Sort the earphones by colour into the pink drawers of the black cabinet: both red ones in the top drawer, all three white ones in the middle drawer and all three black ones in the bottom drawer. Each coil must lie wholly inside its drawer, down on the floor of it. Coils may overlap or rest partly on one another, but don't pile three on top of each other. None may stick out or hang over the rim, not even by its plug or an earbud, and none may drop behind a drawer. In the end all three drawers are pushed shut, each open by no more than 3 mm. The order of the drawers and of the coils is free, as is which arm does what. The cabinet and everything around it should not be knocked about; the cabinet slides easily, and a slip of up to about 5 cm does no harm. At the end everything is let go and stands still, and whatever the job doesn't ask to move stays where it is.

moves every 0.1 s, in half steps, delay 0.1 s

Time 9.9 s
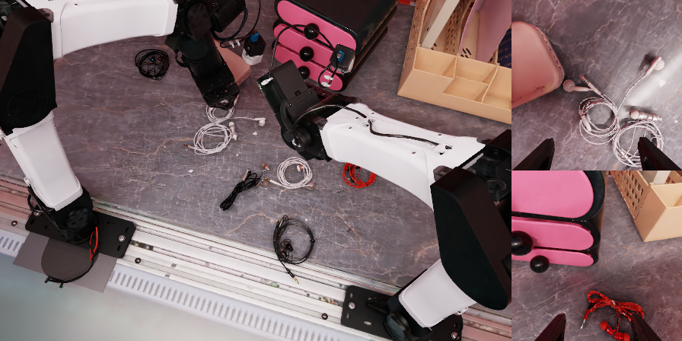C566 R537649354543557570587495451053 L482661364517598506545498411070

R501490518509498502500 L495502497
R500492515507498502500 L495496497
R499492511507498502500 L495494497
R500492508507498502500 L495492495
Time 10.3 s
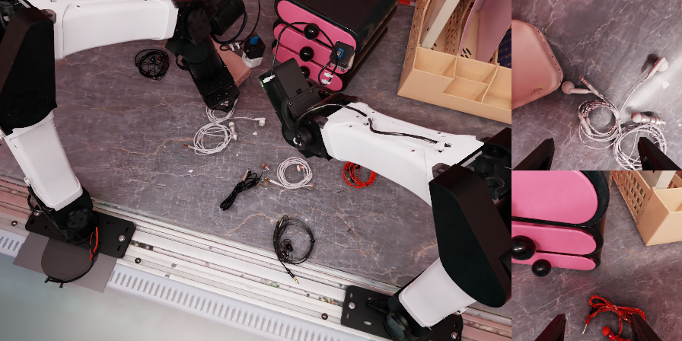C566 R537649356543556571587494452053 L482663364517598507545498411070

R500492508507500502500 L495492495
R500492508505500503500 L495492495
R502494506 L495492495
R501496502 L495490497
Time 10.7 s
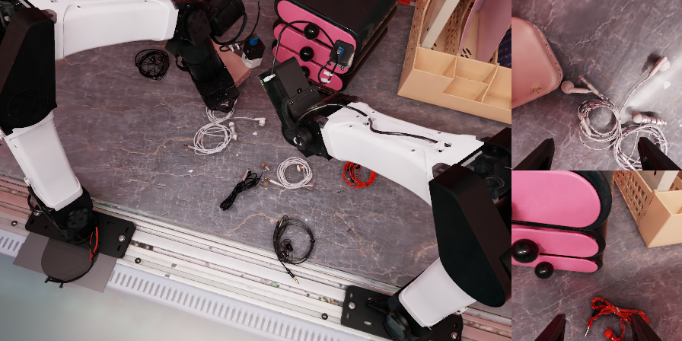C566 R537649357542555572587496452053 L482663364517598507546498411070

L498488499
L500490500
L500494500
hold
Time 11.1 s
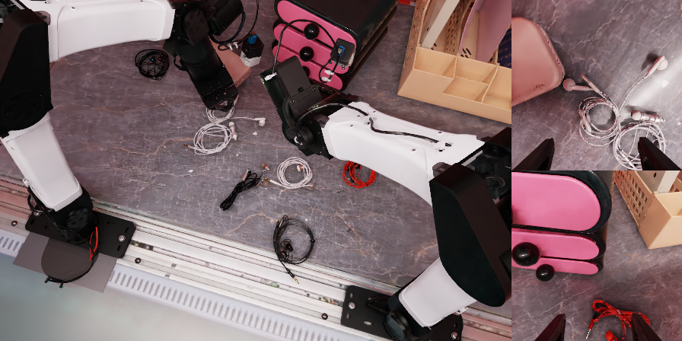C566 R537649357542555572587497452053 L481662364518598508546499411070

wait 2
L498516499500492500500
L497530497500482500500
L495546495500484500500
L498550499502488499500
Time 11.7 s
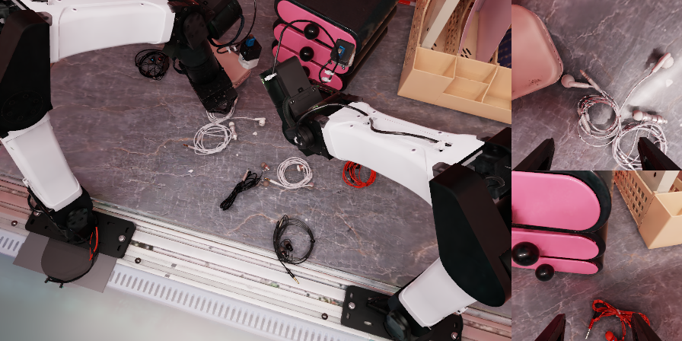C566 R537649357542555572587497452053 L480665362515599507551498414070

L505544503503494497500
L508542506
L510538507
L510538506
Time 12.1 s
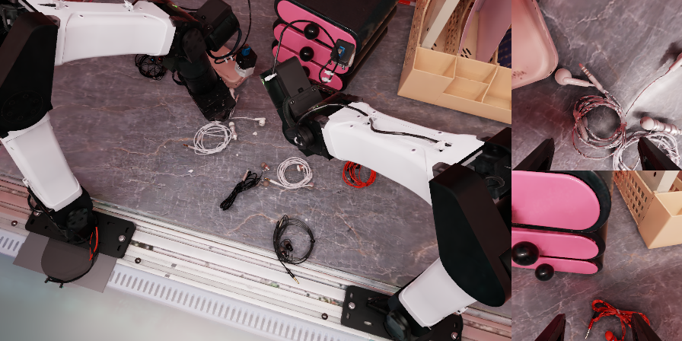C566 R537649357542555572587496452053 L479670362516598509553499415070

L507538504
L504542501
L504542499
L501542498
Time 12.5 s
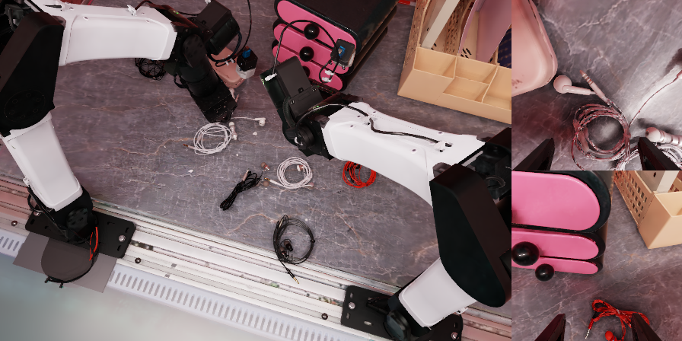C566 R537649357542555572587497452053 L480672363517598510553499415070

L501536498
L501530498
L503526497499502502461
L503524495499502502461
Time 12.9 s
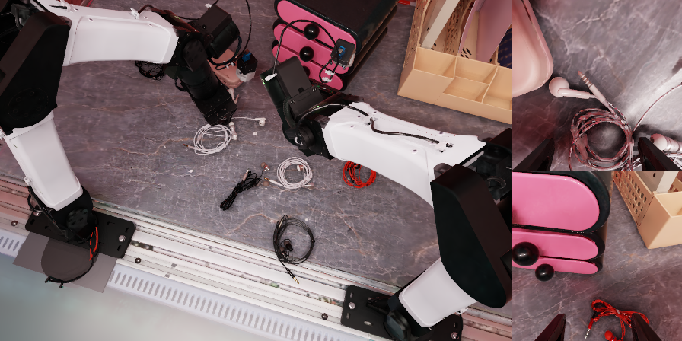C566 R537648357542555572587496452053 L480674363518598510553499415054

L502522491497502503477
L504520491497500503484
L504518491497502503484
L504518491497500503484
L502506491
L501496489
L501482489
L501466487
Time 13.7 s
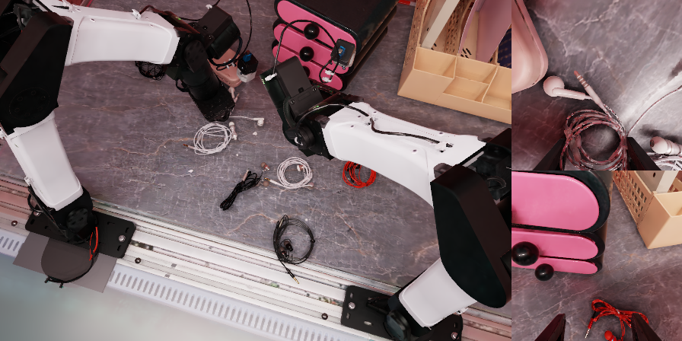C566 R537649357542555572587496452053 L480674363517598510554499416048

R483500507502502499500 L497438488
R466500513 L493410491
R457498518504506499500 L493396496
R447500527506506498500 L474394497507490494490
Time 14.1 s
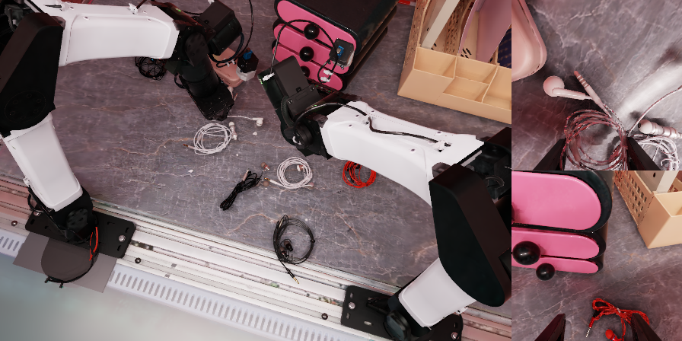C566 R534648358542555572587497452053 L480666361516598509553499415048

R449504527506510498500 L455404494507480494490
R455506523503510497500 L443418489507474494490
R452504528503512497500 L429430497506466492490
R450504530505512496500 L419442500506460492490
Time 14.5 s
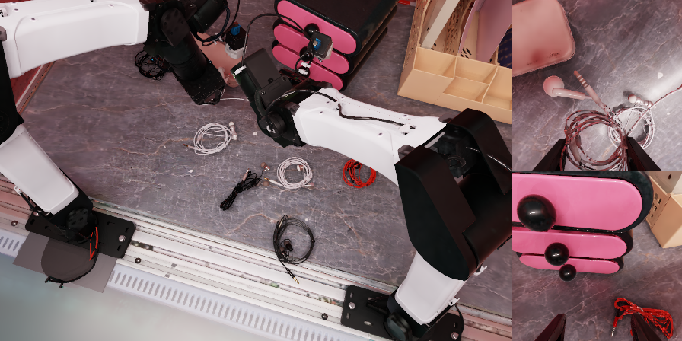C566 R526648361544553572586498449053 L475653361520597515561500421048

R459506526503510497500 L429460499505466495490
R465510524503510497500 L432468502507466494490
R470512525503510495500 L438474503506470492490
R469510529503510495500 L439478505506470492490
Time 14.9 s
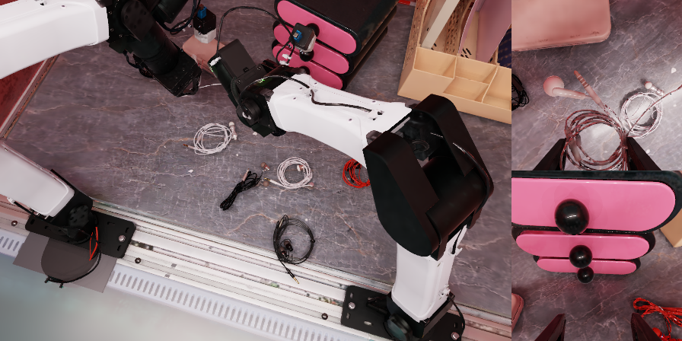C566 R520647366547552572584499446053 L463648362519596521574500433048

R475512522503508495500 L454478505506476492490
R490512517501506496500 L464482504507480494490
R502512516 L470488504507482494490
R505512517 L471490506507484494490
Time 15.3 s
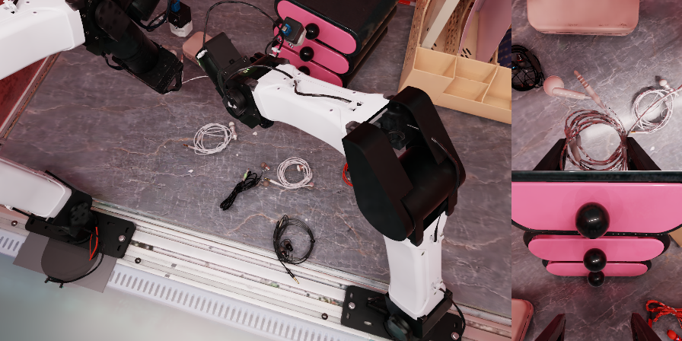C566 R517648368548551571583499444053 L457647362519595525581499442048

R505512519 L475488509509484493490
R506514521 L478484510509486493490
R505512524 L480484512509488493490
R503514524 L480484512509488493490
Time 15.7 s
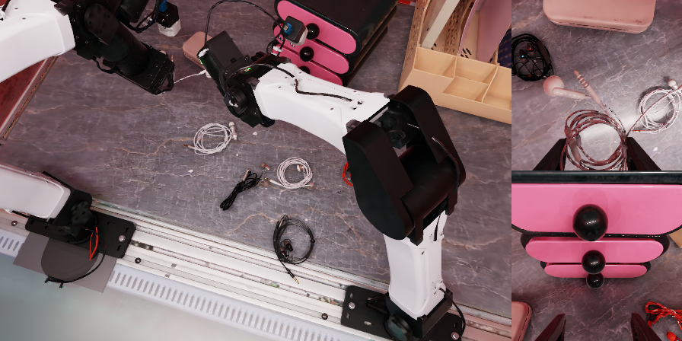C566 R518648369549551571583499444053 L453647362519594527585498448048

R500514523 L482486509509488493490
R498512521 L490488507509492495490
R497510518 L493488506507494496490
R494512516 L496486507507496496490
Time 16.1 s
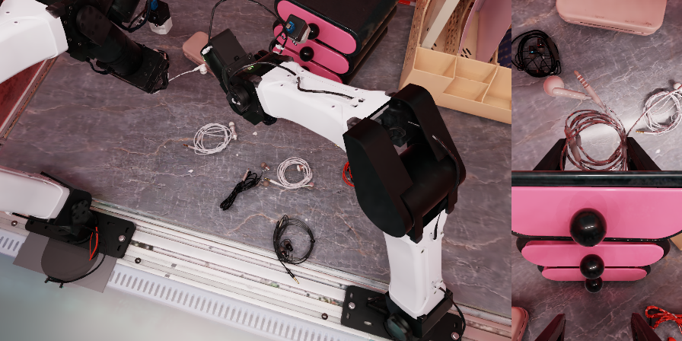C566 R519648370549551571583498444053 L451647363519594529587498451048

R494512516 L498486507507498496490
R494512516 L498486507508498498490
R496512516 L498488507506498498490
R497510511 L498490507
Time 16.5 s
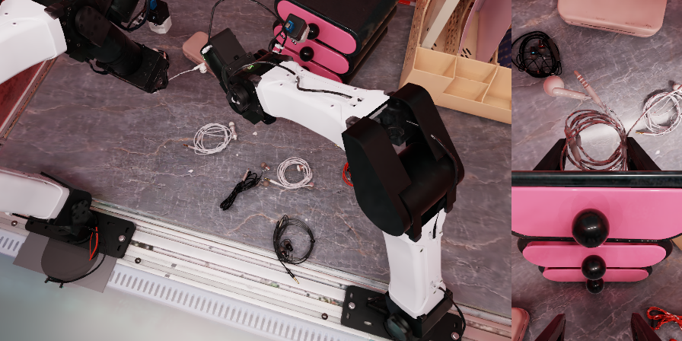C566 R519649371549551571583498444053 L451646363519593531587498451048

R500504506 L497494505
R499498504 L499494504
R499496502 L501496502
L501496502
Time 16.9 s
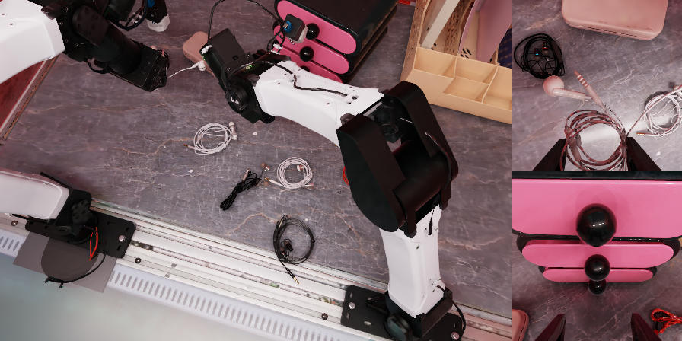C566 R518649372549551571583498444053 L451646363519593531588498452048

L501496502
hold
hold
hold
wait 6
